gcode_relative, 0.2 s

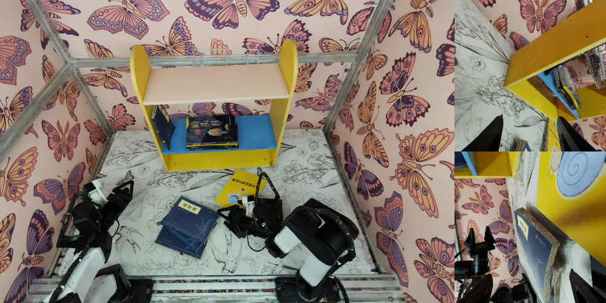R 226 -33 63, 42 85 -32, -15 -29 -95, 80. L 301 307 167, 96 -24 -17, 0 -57 82, 59. Camera -130 -55 882, 64 0 -77, -1 -100 -1

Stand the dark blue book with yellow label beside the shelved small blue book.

T1 G91 G1 X-0.5 Y0.4 Z0.2 A0.0 B0.0 C0.0 S79.9
T2 G91 G1 X0.0 Y0.0 Z0.0 A0.0 B0.0 C0.0 S59.7
